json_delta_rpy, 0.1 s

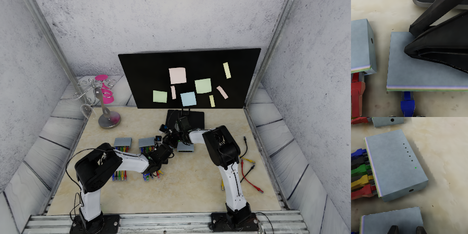R 421 20 37, 19 79 -58, 97 -23 1, 14. L 347 38 24, 73 -4 -68, -5 -100 1, 16. Camera -146 -47 877, 67 -1 -74, -1 -100 -1

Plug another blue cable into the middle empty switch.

{"right": {"position": {"x": 2.1, "y": 0.5, "z": 16.0}, "rotation": {"roll": 0.2, "pitch": -0.1, "yaw": 0.0}}, "left": {"position": {"x": -0.9, "y": 0.0, "z": 8.9}, "grip": 0.21}}
